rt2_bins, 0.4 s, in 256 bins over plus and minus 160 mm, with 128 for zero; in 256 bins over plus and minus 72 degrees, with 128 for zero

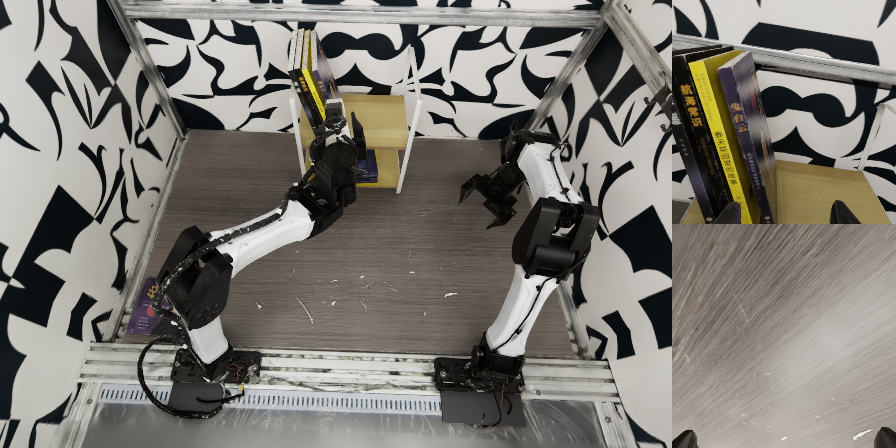R 391 -334 106, -7 20 -98, -73 -68 -9, 90. L 455 37 355, 100 3 7, 2 -99 16, 46. Camera -125 38 904, 50 0 -86, 3 -100 2

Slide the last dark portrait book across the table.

0 128 128 128 128 128 128 1 128 128 128 128 128 128 124
